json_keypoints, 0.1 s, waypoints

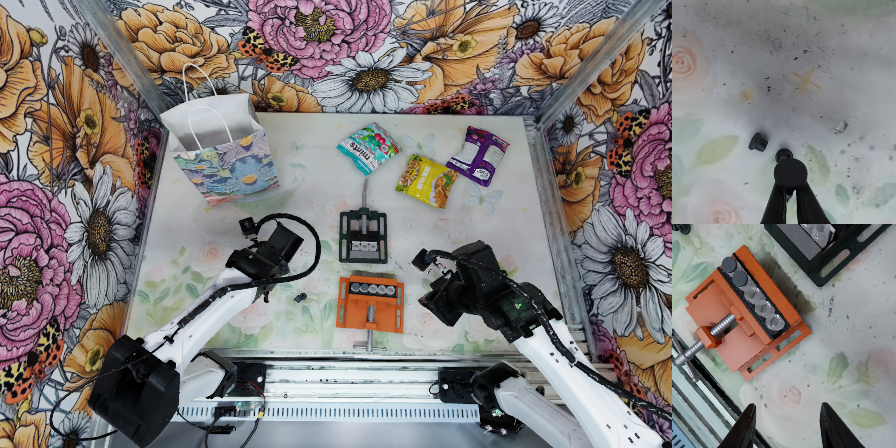R 190 -156 145, 18 37 -91, 75 -65 -12, 42. L 262 229 74, 34 25 -91, 44 -89 -8, 8. Camera 58 51 912, 35 0 -94, 4 -100 1
{"right": {"points": [168.0, -200.5, 254.5, 166.8, -135.6, 149.0, 213.0, -175.8, 141.8]}, "left": {"points": [221.5, 199.4, 183.1, 268.3, 216.2, 73.0, 255.7, 241.7, 75.2]}}

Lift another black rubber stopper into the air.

{"right": {"points": [214.9, -151.0, 273.0, 194.8, -76.0, 176.4, 225.6, -124.5, 152.3]}, "left": {"points": [164.6, 121.2, 179.6, 241.3, 151.4, 91.5, 236.8, 174.2, 98.8]}}
